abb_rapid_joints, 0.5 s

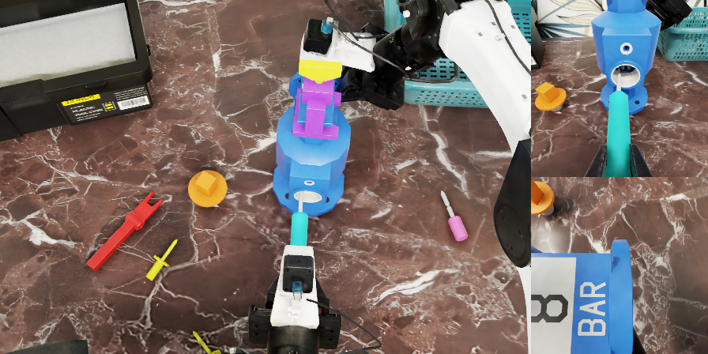R joints 13 135 122 -64 -32 -66, 470 -96 97, 4 56 -83, 99 -11 -3, 9. L joints -79 107 50 8 -66 -46, 226 -30 96, 95 -8 -32, -8 -100 0, 20. Camera 7 -2 857, 41 1 -91, 0 -100 -1
T_ROB_R: MoveAbsJ [13.5,135.2,121.9,-64.2,-31.6,-66.1], vmax, fine, tool0;
T_ROB_R: g_MoveTo 8.9;
T_ROB_L: MoveAbsJ [-78.6,107.2,49.6,8.5,-66.4,-46.4], vmax, fine, tool0;
T_ROB_L: g_MoveTo 19.6;

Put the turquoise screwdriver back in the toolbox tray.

T_ROB_R: MoveAbsJ [13.5,135.6,122.6,-65.0,-31.4,-66.8], vmax, fine, tool0;
T_ROB_R: g_MoveTo 0.0;
T_ROB_L: MoveAbsJ [-82.4,106.7,48.8,7.9,-67.2,-47.2], vmax, fine, tool0;
T_ROB_L: g_MoveTo 0.0;
